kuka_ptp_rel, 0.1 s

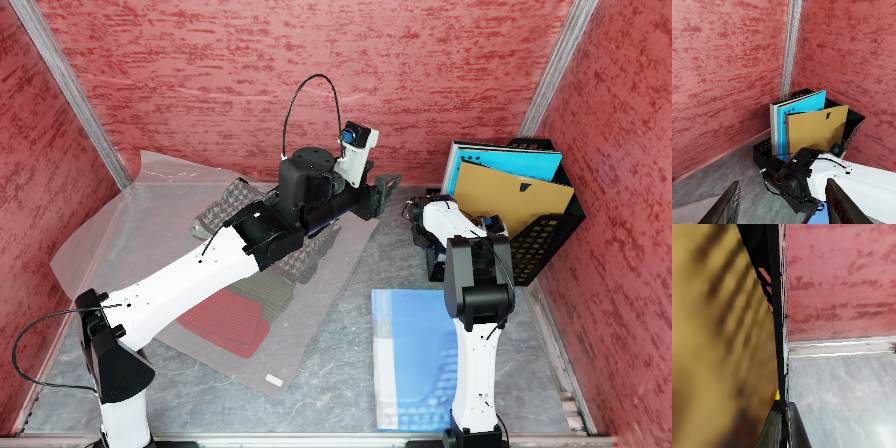R joints 4 127 98 -75 64 106, 395 -425 121, -5 -91 -42, -100 5 -1, 3. L joints -51 109 113 -13 -5 -7, 373 -145 406, 68 -72 -15, -71 -69 12, 61. Camera -127 -60 872, 64 -1 -77, 0 -100 1

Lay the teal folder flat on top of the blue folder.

R: PTP_REL {A1 -0.05, A2 0.12, A3 0.16, A4 -0.06, A5 0.04, A6 0.02}
R: GRIP(0.0)
L: GRIP(60.3)
